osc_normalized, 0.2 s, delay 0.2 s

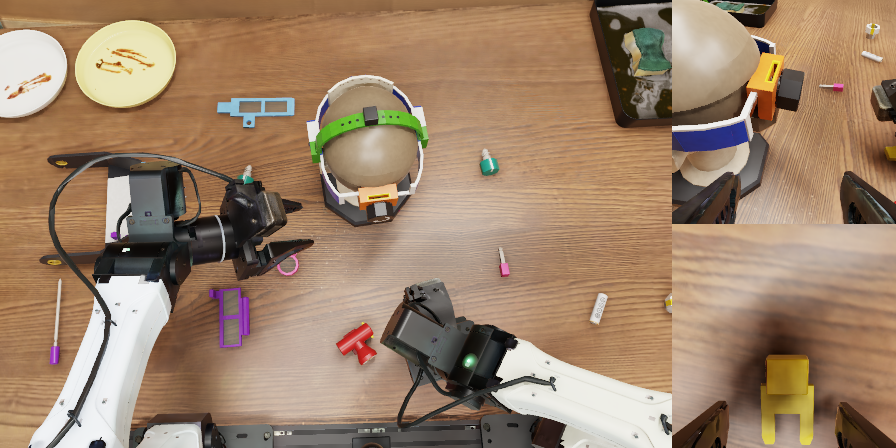R 138 -86 23, 25 8 -97, 25 -97 -1, 51. L 277 95 193, 25 -89 -37, -96 -27 0, 49. Camera 36 34 888, 33 1 -94, -3 -100 -3

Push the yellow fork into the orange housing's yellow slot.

[-0.002, 0.002, 0.000, 0.000, 0.000, 0.000, -0.07, 0.000, 0.000, 0.000, 0.000, 0.000, 0.000, -0.06]
